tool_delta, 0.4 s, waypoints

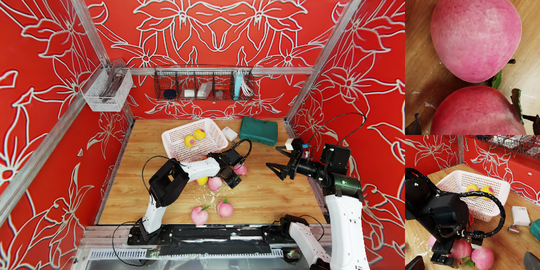R 281 542 348, -74 31 59, 62 0 78, 88. L 149 820 402, 34 91 24, 58 -1 -81, 98. Camera 869, 0 76 65, 100 0 0

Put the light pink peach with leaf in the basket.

R500500500500500500500 L495500516500499500501
